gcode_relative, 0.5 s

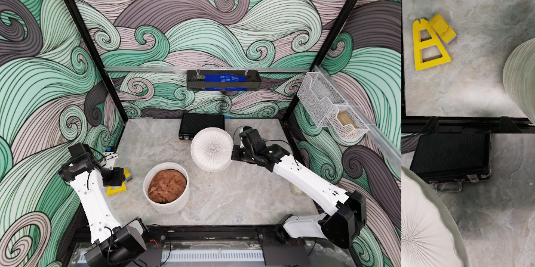R 312 -111 216, 58 28 -77, 4 -95 -32, 2. L 180 395 230, 33 -1 -94, 1 -100 2, 55. Camera -131 60 885, 64 -2 -77, -1 -100 1

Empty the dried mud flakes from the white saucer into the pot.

T1 G91 G1 X7.5 Y-12.8 Z-62.0 A4.4 B13.5 C-1.1 S0.0
T2 G91 G1 X0.0 Y0.0 Z0.0 A0.0 B0.0 C0.0 S55.2
